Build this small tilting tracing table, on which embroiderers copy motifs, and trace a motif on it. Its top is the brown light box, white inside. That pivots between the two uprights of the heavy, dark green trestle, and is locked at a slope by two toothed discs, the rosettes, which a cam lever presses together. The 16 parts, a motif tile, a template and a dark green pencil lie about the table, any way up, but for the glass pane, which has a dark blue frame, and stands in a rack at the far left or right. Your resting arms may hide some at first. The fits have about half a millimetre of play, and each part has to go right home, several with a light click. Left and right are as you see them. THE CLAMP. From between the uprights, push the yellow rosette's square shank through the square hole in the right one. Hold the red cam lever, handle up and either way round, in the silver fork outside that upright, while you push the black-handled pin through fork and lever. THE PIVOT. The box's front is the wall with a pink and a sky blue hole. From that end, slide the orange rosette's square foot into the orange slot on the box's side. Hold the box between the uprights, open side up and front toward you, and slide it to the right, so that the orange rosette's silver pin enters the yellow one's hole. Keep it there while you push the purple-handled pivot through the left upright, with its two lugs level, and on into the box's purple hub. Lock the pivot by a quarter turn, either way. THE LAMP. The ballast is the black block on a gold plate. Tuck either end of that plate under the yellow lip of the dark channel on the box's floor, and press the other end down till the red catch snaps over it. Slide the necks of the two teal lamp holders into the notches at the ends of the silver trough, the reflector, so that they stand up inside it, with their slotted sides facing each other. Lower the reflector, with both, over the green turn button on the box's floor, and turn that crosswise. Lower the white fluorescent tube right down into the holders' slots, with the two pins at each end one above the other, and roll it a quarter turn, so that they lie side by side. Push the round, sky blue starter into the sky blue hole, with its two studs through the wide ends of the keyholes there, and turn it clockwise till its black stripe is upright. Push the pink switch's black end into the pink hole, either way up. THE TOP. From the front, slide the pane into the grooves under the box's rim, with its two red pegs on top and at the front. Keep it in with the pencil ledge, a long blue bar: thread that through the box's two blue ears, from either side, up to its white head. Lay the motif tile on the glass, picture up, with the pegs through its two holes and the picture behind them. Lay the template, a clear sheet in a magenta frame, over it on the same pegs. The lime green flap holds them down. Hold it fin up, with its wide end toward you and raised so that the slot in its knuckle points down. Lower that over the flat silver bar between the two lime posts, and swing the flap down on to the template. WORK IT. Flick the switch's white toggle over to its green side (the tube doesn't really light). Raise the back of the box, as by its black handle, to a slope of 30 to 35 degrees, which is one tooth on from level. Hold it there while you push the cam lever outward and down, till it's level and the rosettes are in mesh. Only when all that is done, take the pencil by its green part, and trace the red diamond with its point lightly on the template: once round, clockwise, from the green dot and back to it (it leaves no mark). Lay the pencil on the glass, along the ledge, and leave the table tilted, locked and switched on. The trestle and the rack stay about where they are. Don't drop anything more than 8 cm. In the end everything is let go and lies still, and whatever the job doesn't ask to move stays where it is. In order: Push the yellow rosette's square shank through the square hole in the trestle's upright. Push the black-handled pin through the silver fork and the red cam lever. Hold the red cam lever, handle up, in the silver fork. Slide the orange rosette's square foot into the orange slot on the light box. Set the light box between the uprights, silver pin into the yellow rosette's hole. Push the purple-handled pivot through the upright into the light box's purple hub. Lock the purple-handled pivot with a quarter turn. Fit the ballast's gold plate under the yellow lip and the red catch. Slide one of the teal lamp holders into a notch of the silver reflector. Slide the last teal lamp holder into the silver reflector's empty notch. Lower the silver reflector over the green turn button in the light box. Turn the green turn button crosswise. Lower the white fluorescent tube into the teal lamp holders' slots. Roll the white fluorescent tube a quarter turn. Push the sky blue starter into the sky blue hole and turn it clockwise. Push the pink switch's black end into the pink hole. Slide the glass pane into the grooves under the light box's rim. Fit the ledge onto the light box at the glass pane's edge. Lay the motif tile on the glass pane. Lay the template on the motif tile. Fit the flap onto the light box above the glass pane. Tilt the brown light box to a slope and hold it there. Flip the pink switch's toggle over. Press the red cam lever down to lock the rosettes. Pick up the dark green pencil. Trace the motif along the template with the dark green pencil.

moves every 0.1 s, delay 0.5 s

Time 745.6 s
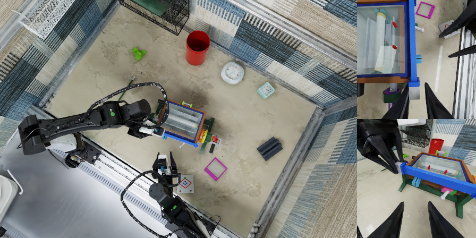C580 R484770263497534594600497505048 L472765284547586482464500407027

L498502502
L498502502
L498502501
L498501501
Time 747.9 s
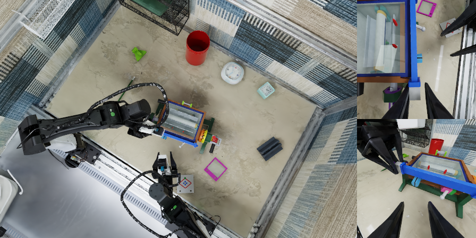C580 R484770263497534594600497505048 L471766284547587483465500406027

R517519489475500491500 L491480507
R520523485473500491500 L489475509500500498500
R519522481473499493500 L485472517499495498500
R518519480473500495500 L481472524497490497500
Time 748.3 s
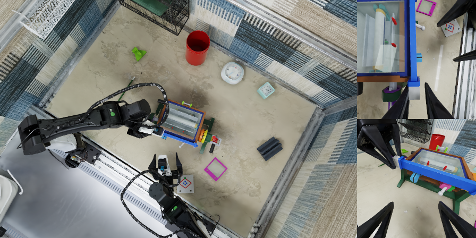C580 R486771261498540592600493506088 L471766284546587483465500406027

R514515482479500497500 L484478520497491497500
R512512480479500498500 L483480520496488497500
R514511478479500498500 L482480521495486497500
R512507482482501499500 L485481519495487497500
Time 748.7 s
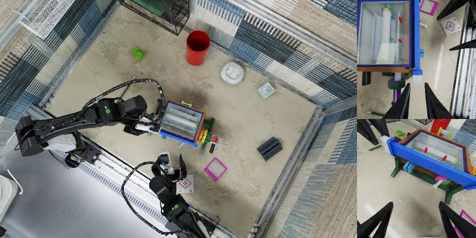C580 R491776257503561579598484508090 L467761288546588485469501405027

R512506479481501500500 L483479521496485495500
R513506475478502500500 L481479521495484495500
R510504479482501501500 L484483516496487495500
R510503474480502502500 L482483517495485495500
